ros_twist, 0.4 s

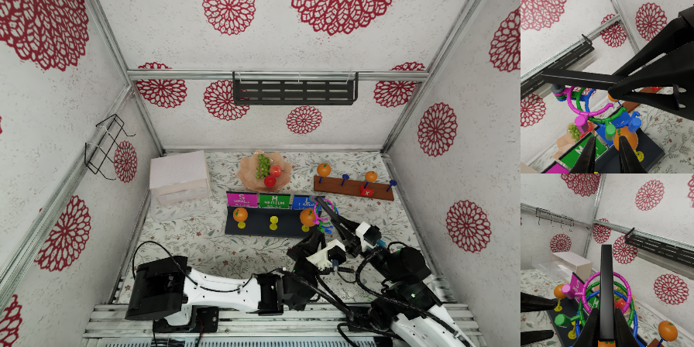R 196 -143 300, 70 70 15, 65 -71 28, 14. L 166 -87 275, 89 -45 -2, -39 -76 -52, 21. Camera -115 75 894, 63 -1 -78, 0 -100 0

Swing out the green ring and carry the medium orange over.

right_twist: {linear: {x: 0.000, y: 0.000, z: 0.000}, angular: {x: 0.00, y: 0.00, z: 0.00}}
right_gripper: {position: 0.000}
left_twist: {linear: {x: 0.013, y: -0.015, z: 0.003}, angular: {x: 0.00, y: 0.00, z: 0.00}}
left_gripper: {position: 0.021}
